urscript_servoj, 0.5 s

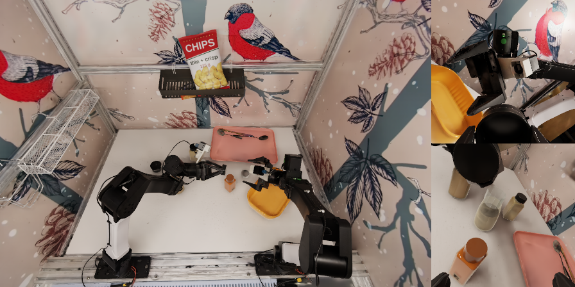R joints -7 75 40 -8 -63 -69, 315 -194 179, 44 85 -31, 85 -28 45, 84. L joints -34 116 57 78 62 -63, 297 -77 221, -12 -98 13, -66 18 73, 43. Camera -124 -55 883, 65 0 -76, -2 -100 -1
servoj([-0.1237, 1.3021, 0.6937, -0.1445, -1.1078, -1.1988]) # right
rq_move(9) # right
servoj([-0.5871, 2.0275, 0.9973, 1.3546, 1.0891, -1.1048]) # left
rq_move(129) # left

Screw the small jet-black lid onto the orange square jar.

servoj([-0.0368, 1.2577, 0.5279, 0.4918, -1.2603, -0.9458]) # right
rq_move(0) # right
servoj([-0.5840, 2.0078, 0.9971, 1.3506, 1.0778, -1.1010]) # left
rq_move(172) # left
